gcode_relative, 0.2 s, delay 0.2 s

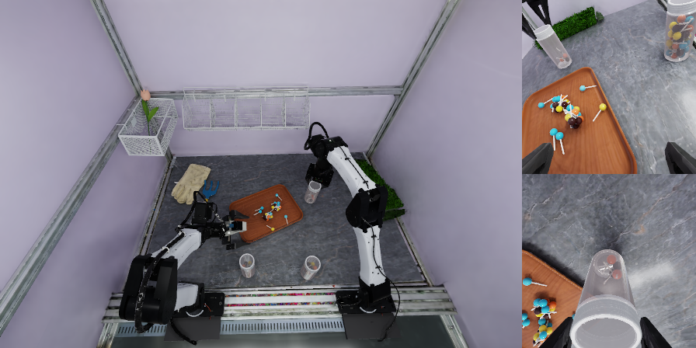R 433 -176 134, 4 2 -100, -43 -90 -4, 55. L 232 124 116, 16 -91 -39, -95 -3 -31, 93. Camera -130 74 894, 64 -1 -77, -2 -100 0

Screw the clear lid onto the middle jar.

T1 G91 G1 X-0.2 Y-0.3 Z-0.3 A-0.1 B-0.1 C0.0 S41.7
T2 G91 G1 X0.0 Y0.0 Z0.0 A0.0 B0.0 C0.0 S93.6
